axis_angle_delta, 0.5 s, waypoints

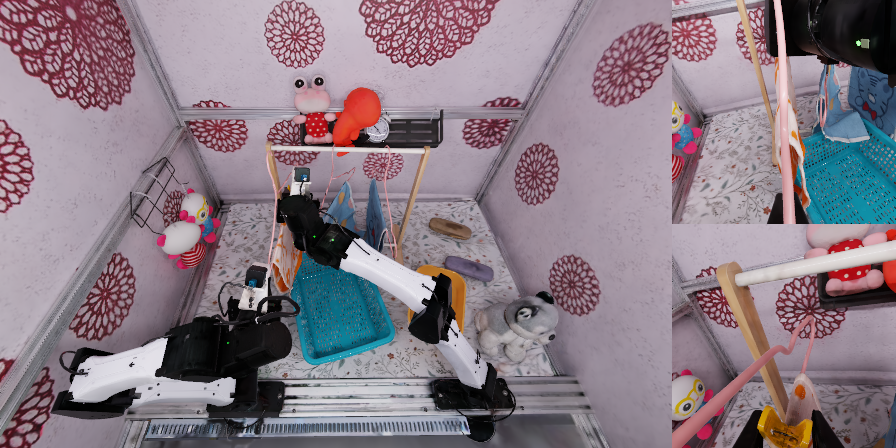R 413 174 387, 96 27 -13, 23 -94 -24, 30. L 168 214 344, 96 -10 -27, -14 -98 -15, 3. Camera -129 63 896, 64 0 -76, -1 -100 0

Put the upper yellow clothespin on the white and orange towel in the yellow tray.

right position: -0.3 -0.4 0.8; rotation: 0.04 -0.83 -0.56 0.6; gripper: 1.6
left position: 0.0 0.0 0.1; rotation: -0.39 0.27 0.88 0.4; gripper: 0.0
